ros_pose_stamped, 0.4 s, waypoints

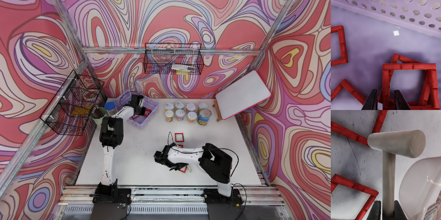R 179 -116 49, 28 -55 -79, 27 -75 61, 12. L 579 204 38, 56 -13 -82, -22 -97 0, 22. Camera -101 17 896, 63 0 -78, 0 -100 1
right_pose: {position: {x: 0.1789, y: -0.1156, z: 0.0487}, orientation: {x: 0.930, y: 0.175, z: 0.093, w: 0.311}}
right_gripper: {position: 0.0122}
left_pose: {position: {x: 0.5792, y: 0.2042, z: 0.0383}, orientation: {x: 0.947, y: -0.107, z: 0.301, w: 0.035}}
left_gripper: {position: 0.0215}

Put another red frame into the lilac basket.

right_pose: {position: {x: 0.1799, y: -0.1136, z: 0.0454}, orientation: {x: 0.930, y: 0.177, z: 0.096, w: 0.309}}
right_gripper: {position: 0.0000}
left_pose: {position: {x: 0.5554, y: 0.1827, z: 0.1069}, orientation: {x: 0.945, y: -0.097, z: 0.311, w: 0.031}}
left_gripper: {position: 0.0275}
